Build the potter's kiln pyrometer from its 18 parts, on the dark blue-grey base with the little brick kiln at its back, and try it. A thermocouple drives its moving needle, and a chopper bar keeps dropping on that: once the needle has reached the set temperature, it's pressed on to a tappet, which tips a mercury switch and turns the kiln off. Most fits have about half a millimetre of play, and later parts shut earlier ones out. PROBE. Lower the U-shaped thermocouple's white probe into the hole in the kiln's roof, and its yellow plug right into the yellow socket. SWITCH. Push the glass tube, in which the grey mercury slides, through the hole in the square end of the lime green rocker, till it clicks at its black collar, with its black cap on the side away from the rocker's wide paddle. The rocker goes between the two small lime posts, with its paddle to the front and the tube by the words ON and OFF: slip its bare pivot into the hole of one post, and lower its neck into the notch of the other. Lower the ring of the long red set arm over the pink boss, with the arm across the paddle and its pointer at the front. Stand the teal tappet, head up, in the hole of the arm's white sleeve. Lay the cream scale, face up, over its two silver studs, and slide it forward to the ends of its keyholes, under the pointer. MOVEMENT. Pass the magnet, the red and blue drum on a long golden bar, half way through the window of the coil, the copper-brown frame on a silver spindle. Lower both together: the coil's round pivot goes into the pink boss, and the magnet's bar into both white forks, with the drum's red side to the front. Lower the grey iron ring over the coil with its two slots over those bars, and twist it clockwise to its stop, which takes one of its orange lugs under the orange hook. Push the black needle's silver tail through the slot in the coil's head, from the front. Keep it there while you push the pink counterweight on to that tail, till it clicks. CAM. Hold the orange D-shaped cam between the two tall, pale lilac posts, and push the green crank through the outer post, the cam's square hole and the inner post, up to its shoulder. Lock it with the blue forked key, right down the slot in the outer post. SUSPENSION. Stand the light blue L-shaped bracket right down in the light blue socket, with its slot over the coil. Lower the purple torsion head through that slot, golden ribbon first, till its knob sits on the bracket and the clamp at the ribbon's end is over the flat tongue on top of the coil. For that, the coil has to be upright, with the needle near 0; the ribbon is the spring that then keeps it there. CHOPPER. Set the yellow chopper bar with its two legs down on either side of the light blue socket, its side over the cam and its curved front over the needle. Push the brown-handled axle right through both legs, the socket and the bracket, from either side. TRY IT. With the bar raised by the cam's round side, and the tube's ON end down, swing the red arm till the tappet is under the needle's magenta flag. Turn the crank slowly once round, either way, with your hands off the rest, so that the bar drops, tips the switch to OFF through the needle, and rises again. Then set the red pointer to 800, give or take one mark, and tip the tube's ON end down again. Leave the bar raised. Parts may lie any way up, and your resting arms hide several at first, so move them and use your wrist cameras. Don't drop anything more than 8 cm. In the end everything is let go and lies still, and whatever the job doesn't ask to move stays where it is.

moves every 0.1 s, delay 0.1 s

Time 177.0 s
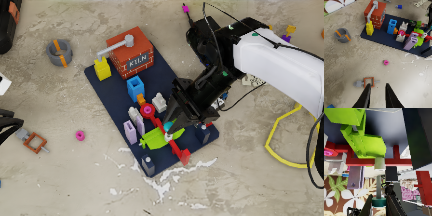C563 R506653316442571461555499416021 L437633313549568555576496436022

R501502499
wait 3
R500502500
R500504501500501500490
R499506501500502500490
R499508501499503500490
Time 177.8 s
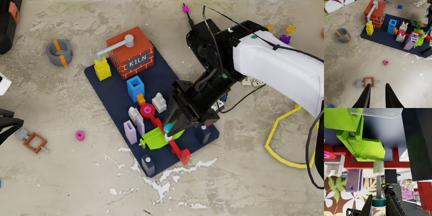C563 R506655316441571461555499416021 L437633313549568555576496436022

R499508502
R499508502
R500506502
R500506501
R500508500498502499490
